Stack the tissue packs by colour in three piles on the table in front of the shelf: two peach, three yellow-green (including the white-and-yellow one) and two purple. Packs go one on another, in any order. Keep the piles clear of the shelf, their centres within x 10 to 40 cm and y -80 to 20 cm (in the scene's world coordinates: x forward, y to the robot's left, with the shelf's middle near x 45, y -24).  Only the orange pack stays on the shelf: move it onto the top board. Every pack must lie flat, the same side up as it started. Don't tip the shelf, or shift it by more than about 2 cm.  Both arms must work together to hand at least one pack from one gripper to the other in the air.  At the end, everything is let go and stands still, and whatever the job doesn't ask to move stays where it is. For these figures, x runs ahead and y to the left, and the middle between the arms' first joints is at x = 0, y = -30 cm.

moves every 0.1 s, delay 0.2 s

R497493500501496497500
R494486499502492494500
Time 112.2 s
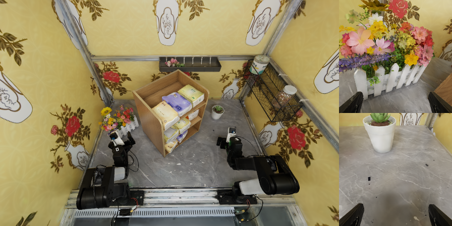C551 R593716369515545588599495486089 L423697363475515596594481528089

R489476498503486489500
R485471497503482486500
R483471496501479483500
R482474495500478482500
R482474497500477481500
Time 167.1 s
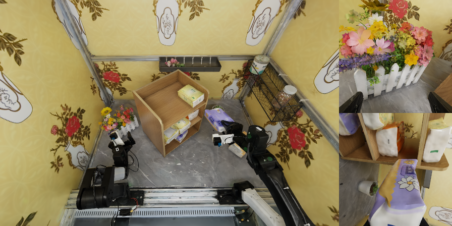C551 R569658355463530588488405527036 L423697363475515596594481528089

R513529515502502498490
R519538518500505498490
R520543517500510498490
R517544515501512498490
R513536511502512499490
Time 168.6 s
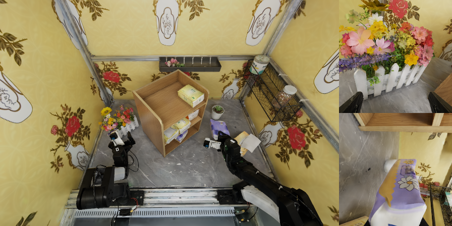C551 R576699362506534594498406534036 L423697363475515596594481528089

R515518497506521502490
R513524498503517502490
R510529497499510502490
R511525497499507503490
R510517496499505502490
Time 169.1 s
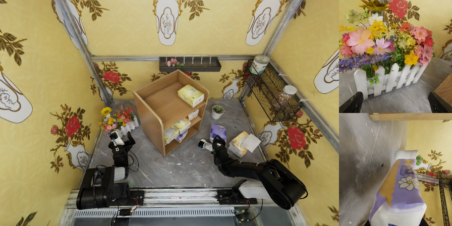C551 R576711362522536591504407536036 L423697363475515596594481528089

R508517496499504501490
R509517495498503501490
R509520495497503500490
R510518494497502499490
R508517494497502499490
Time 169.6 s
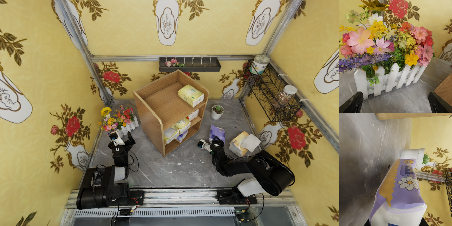C551 R576715363523537590508407536036 L423697363475515596594481528089

R508517493
R507518493
R508518493
R508515493
R508511493
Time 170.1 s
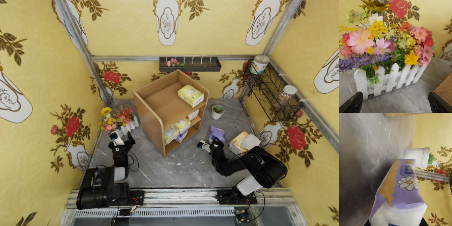C551 R576719363524538589508407537036 L423697363475515596594481528089

R507508493
R508509493
R508510492497501498490
R508511492497501498490
R507509493497501498490
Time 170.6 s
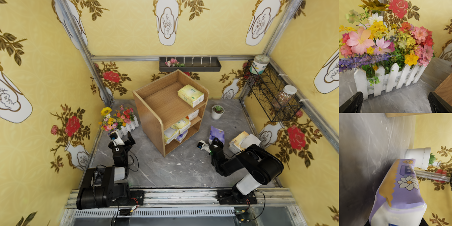C551 R576719363524537590509407536035 L423697363475515596594481528089

R505506496
R504506496
R503505497
R502505497
R502505497
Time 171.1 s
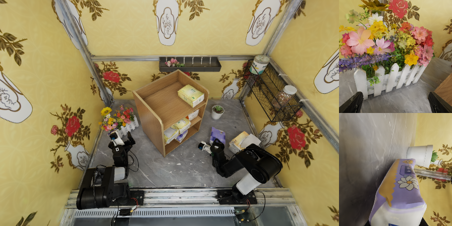C551 R578720362524537590509407536035 L423697363475515596594481528089

R502505497
R502505497
R502505497
R501505497
R501505498
R502505497
R501505498
R501504498
R501504498
R501504498
R501504498
R501504498
R501504498
R501504498499500499514
R501503498499500499512
R501503498498499499510
R497496502
R495492505504499503500
R495491506504499503500
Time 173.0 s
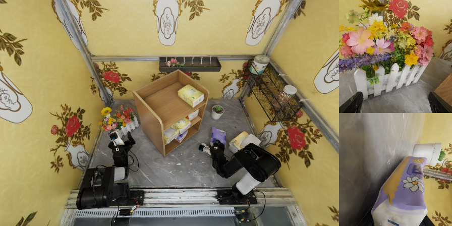C551 R579724360527541587506409541047 L423697363475515596594481528089

R496489507501499504513
R496487508498499504513
R495487503494499505508
R494490499492499506500
R491491489492500506500
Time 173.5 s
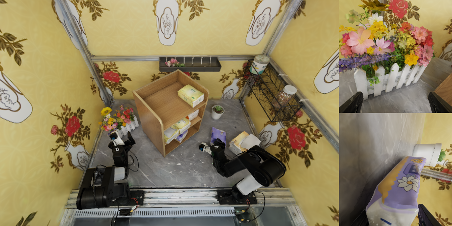C551 R579722360526544586506410543059 L423697363475515596594481528089

R489493480492501506500
R490480480495502505500
R491464484499502504500
R490454491502501503488
R487454494503497502488
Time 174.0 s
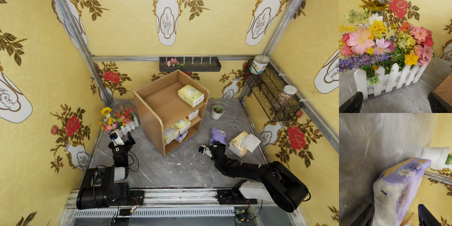C551 R576718352521555581508417555059 L423697363475515596594481528089

R485469496502490501493
R484480500503484501500
R478487505504478502500
R472490507505474503500
R468490510506472504500
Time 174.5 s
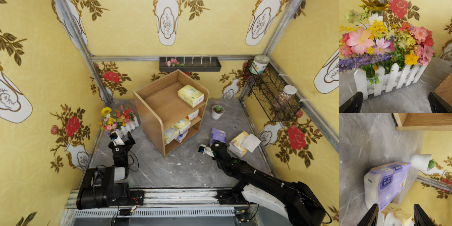C551 R571708350509555583502417555048 L423697363475515596594481528089

R463485512508471505500
R461482513510470506500
R460481513510469507500
R461482513510469506500
R460481512511468507500
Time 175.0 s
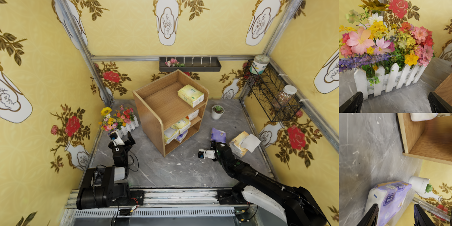C551 R563711351483557580485418555048 L423697363475515596594481528089

R459480511511468507500
R459478510512468507500
R460477510512468507500
R462474512513468507500
R463470514514468508500
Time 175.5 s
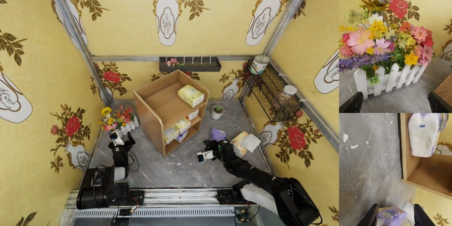C551 R553714352455557568470418549048 L423697363475515596594481528089

R464469515515468508500
R463473515514474508500
R464477515513480507500
R469479514512487506500
R473479515512491505500
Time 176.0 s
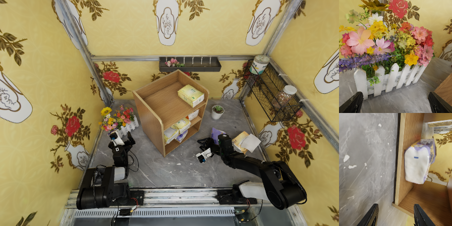C551 R544714354434553553462415537048 L423697363475515596594481528089

R477480517511495505500
R480482518510497505500
R483483518510498505500
R485482518509499504500
R485482518509500504500
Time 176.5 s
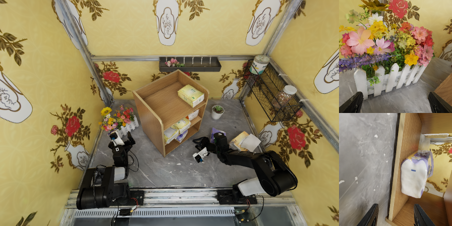C551 R538716356429551549460414532048 L423697363475515596594481528089

R485482518509500504500
R487484517508500504500
R490484516507501504500
R491482515507501505500
R491481514507501505500
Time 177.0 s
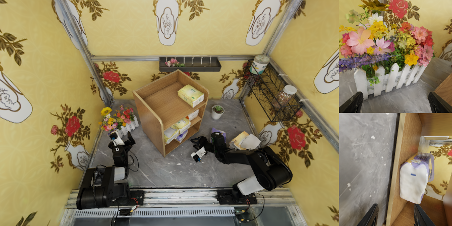C551 R536717357429551549459414530048 L423697363475515596594481528089

R492481513507501504500
R492482512507501504500
R492482512507501504500
R493484511506500504500
R496489508504500503500
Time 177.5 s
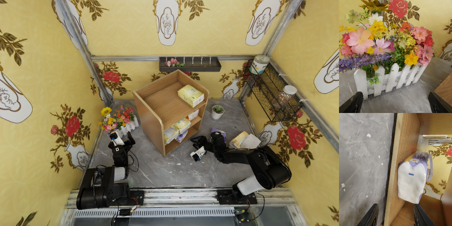C551 R534714359428548551461412528048 L423697363475515596594481528089

R498495504
hold
hold
R500501498
R501501498
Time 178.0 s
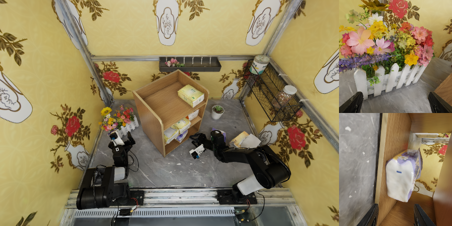C551 R533711361427544553463410524048 L423697363475515596594481528089

R500502498
R500501498
R501502498
R501502498
R501501499
R500502498
R500502498
R500502499
R501502499
R501502499
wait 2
R499502503498502497500
R497502507496504495500
R489500515496504494500
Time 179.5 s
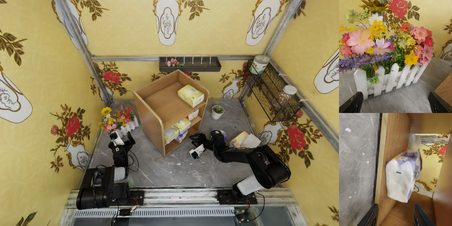C551 R533712361427544552463410525048 L423697363475515596594481528089

R480496522497504493500
R474500526496504493500
R473505525494504492500
R478509522495504493500
R483510519496504495500
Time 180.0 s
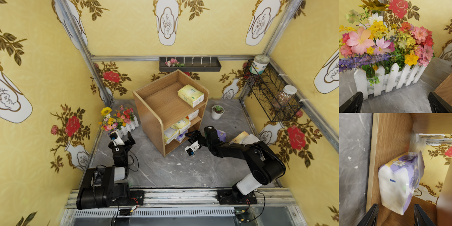C551 R524712367431552550457415529048 L423697363475515596594481528089

R492515512497504496500
R498519507497503496500
R504516502498503495500
R508516499497503494500
R515516493497503494500
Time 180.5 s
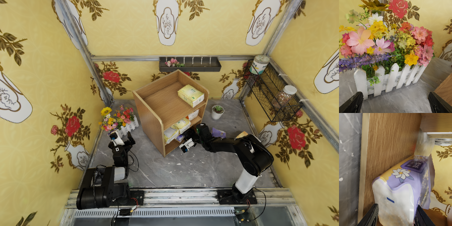C551 R520716371433557549454418533048 L423697363475515596594481528089

R521517488496502494500
R525518485496502494500
R527518482496502494500
R517507489499502499500
R506494496502501503500
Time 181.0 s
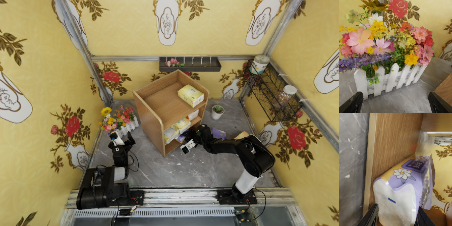C551 R524717369434556550454417532048 L423697363475515596594481528089

R503493498501501502520
R504493497499501501520
R499493501498501498511
R494491506497501497500
R492493509497501496500
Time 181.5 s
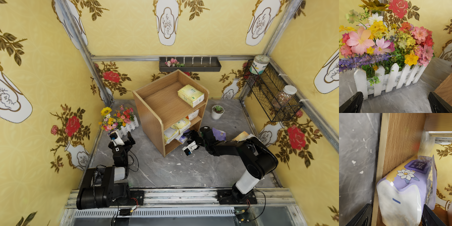C551 R525718367434557549454418533067 L423697363475515596594481528089

R493497510497501495500
R496508505497501494500
R499518502496502494500
R504519499496502493500
R507515497497501494500
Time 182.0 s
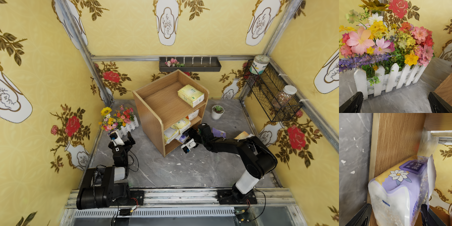C551 R524718369436561547451421537068 L423697363475515596594481528089

R516515491498501495500
R523515486499501497500
R526515482501501500500
R526513482501501502500
R517512488503501504500
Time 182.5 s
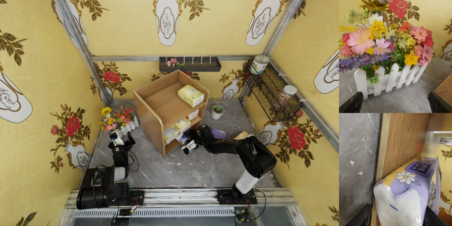C551 R526718367435558549452419533068 L423697363475515596594481528089

R508510493504501505500
R503508497505501507500
R500507500505501509500
R499504501505501510500
R497501502506501511500
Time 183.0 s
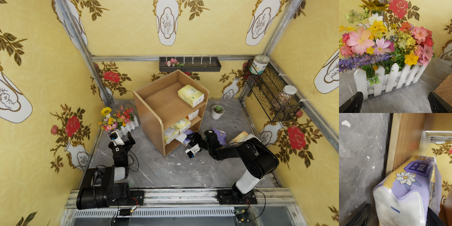C551 R529719365430547554460412526068 L423697363475515596594481528089

R496498503506501511500
R496496504507501512500
R495496505505501508500
R494497505503501505500
R495497505501501503460
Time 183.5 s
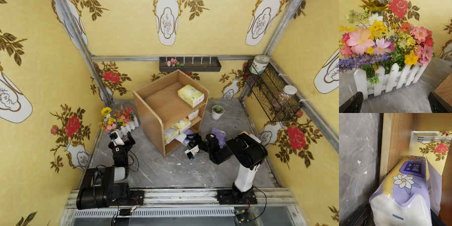C551 R527719366425533557472406518068 L423697363475515596594481528089

R497498506501501502460
R497499505499501501460
R497493506501501501460
R497491505500501501460
R498488505500501501460
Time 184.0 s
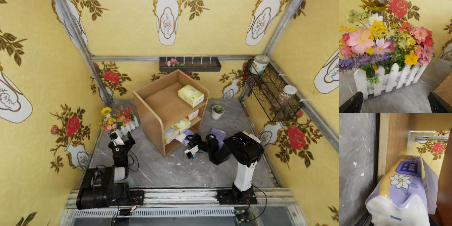C551 R527719367425532557474405518052 L423697363475515596594481528089

R501483502
R504480500
R506479498
R507481497503501502490
R508484497503501502490
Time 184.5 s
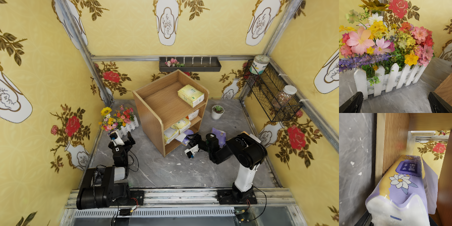C551 R527717366425534557473406520052 L423697363475515596594481528089

R508484499503501502490
R507482499504500503490
R506480500505500503490
R505481500505500503490
R502483501505500502490
